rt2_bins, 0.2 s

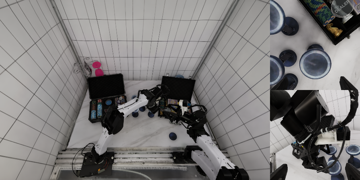R 250 -165 244, 57 82 -2, 78 -54 -32, 92. L 322 -73 136, 23 -22 -95, -76 -65 -3, 78. Camera -122 66 892, 64 -1 -77, -1 -100 0

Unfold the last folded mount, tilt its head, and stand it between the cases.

0 128 128 128 128 128 128 1 120 137 136 127 127 128 39
